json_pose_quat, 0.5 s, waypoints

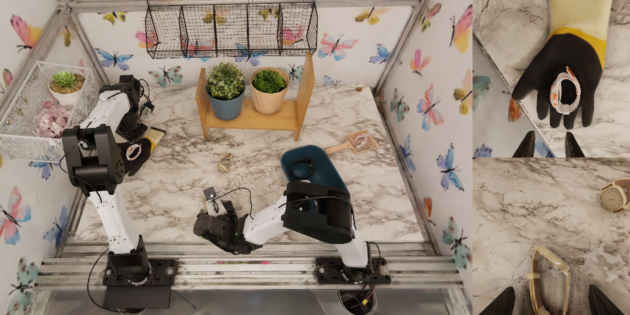R 190 101 29, 75 35 -56, 42 -91 0, 63. L 410 387 122, 12 34 -93, -45 -82 -35, 25. Camera -178 9 883, 55 2 -83, 0 -100 -2
{"right": {"position": [0.190, 0.101, 0.029], "rotation": [0.100, -0.862, -0.192, -0.459], "gripper": 0.063}, "left": {"position": [0.410, 0.387, 0.122], "rotation": [0.181, -0.954, 0.240, -0.017], "gripper": 0.025}}

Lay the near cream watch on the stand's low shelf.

{"right": {"position": [0.202, 0.111, 0.019], "rotation": [0.108, -0.861, -0.204, -0.454]}, "left": {"position": [0.409, 0.387, 0.122], "rotation": [0.179, -0.954, 0.241, -0.016], "gripper": 0.026}}
